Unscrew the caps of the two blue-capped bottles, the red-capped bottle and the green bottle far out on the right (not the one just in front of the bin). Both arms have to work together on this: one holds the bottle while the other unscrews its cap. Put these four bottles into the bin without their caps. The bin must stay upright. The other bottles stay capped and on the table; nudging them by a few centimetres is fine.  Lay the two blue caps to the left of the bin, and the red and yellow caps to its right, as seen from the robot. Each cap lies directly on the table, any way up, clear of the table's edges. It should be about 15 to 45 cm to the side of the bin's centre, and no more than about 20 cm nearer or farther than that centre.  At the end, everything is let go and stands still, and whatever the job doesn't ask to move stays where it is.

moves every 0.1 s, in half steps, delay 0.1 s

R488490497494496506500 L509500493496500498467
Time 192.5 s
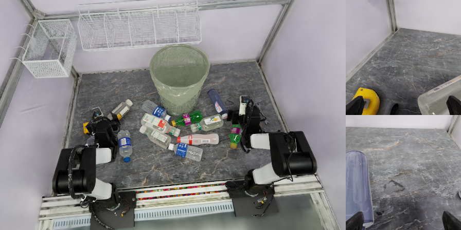C562 R577719380500544590600495503093 L405712364454531583588506547093

R477480492487490511500 L517502487491502493467
R457460489482484521500 L530502474485502489482
R439442487482480527500 L539502467483502487500
R425444478478476530500 L543508461479502486500
R420456466471474532500 L542518455477502486500
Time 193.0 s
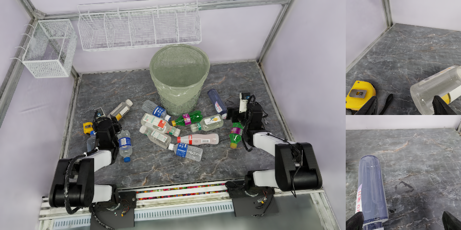C562 R572712379490548587600504509093 L410711361458537583590505543061

R436476467472480526500 L527520462479500488500
R439472463472480524500 L525516462481498490500
R435462461472480524500 L525516458481498490500
R437452463476480524500 L529510462483500491500
R435440463478480524500 L525504460485500491500
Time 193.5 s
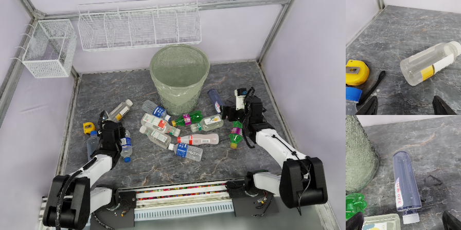C562 R560704374472557577596520520093 L418714354465549579592503539061

R437442457474480524500 L523504460485500493500
R435442455474480524500 L525502460485500493500
R436438451474480524500 L525500458485502493500
R436436447474480524500 L524500456485500493500
R436434445472480524500 L522498454485500493500
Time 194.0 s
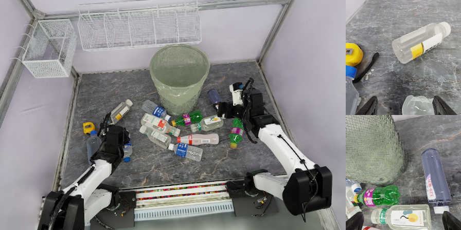C562 R549693368456562565589536527093 L425715346471559576594501535061

R453450458478486518500 L513498467488500495500
R455450456478484518500 L511498467488498495500
R454448452477484518500 L513498463486500495500
R444432447476480522500 L522494456486502495500
R453444460480484519500 L515490467490502495500
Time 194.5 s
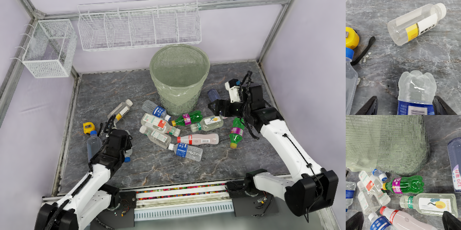C562 R540683361443563553582549530093 L429716339476566571595501532061

R455450458477484518500 L513494463486500495500
R454454452473484518500 L511498457482500495500
R444438447472480520500 L518498449482502495500
R455448456479484516500 L513496459486502495500
R457446457477484516500 L512500453482502495500
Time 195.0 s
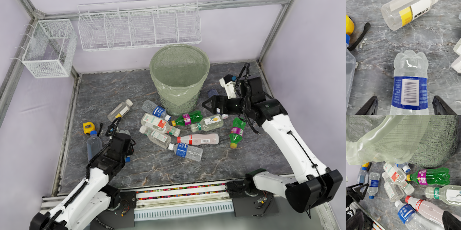C562 R531671354432562540573561531093 L433716331480572567596500528061

R458448453473484518500 L512500447478502494500
R450434448470480520500 L517500441476502494500
R450432446470480522500 L515500437476504494500
R456438450470480520500 L509502440476500496500
R463452455473482516500 L504502446478500496500
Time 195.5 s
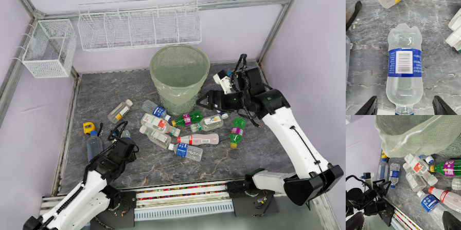C562 R523660348423559525564572529093 L437717322486580558597500524061

R469460459475484514500 L504500454482498497500
R477470466481488511500 L501498466486498497500
R480472470483490511500 L500498470488498499500
R482474475485490509500 L500496476490498499500
R482474477487490509500 L502496480490500499500
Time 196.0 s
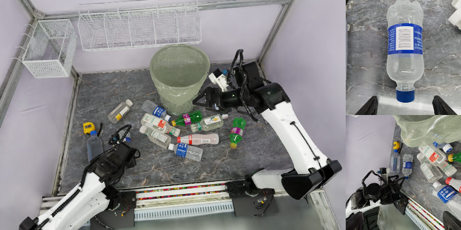C562 R519654343418556513557578524093 L439718316488585551597500523061

R484474479489490509500 L499496482490498499500
R484474479489490509500 L499496484492498499500
R483472481489490509500 L501496484492500499500
R485474481491490507500 L501496484492500499500
R489480483492492505500 L499494488
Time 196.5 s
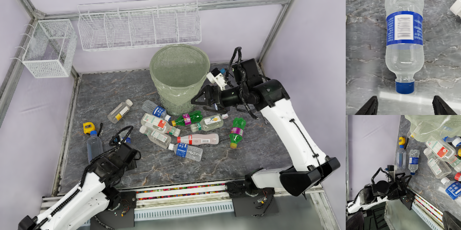C562 R516651342416553508554582521093 L439719313490588547597500523061

R491486485494494506500 L499492492
R493488487496494504500 L496492494
R493490489498494504500 L496492496
R493490489498494504500 L496492496
R495490492 L498492498
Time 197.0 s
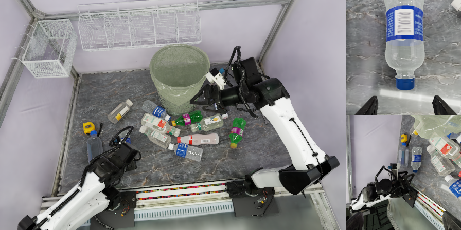C562 R516650340415553505553583520093 L440719312490589545597500523061

R496492496 L498496498
R498496498
hold
hold
hold
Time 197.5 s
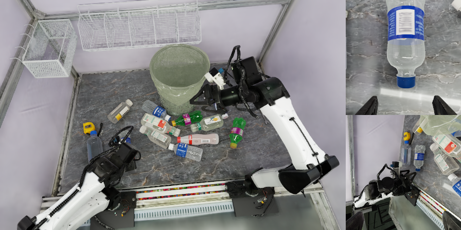C562 R515649339414551503551584520093 L439718312490589545597500523061

hold
L502504496
L505510490
L503516488
L497522488
L488540501500494504500
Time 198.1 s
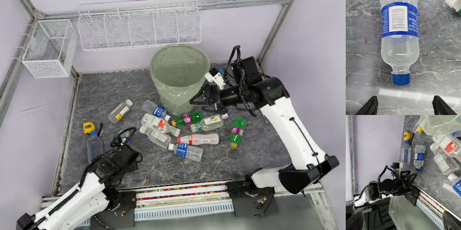C562 R515649339414551503551584520093 L441718311492589545598499521061

L485554513
L486562527
L489564535
L499552536506504498500
L505542533506506496500
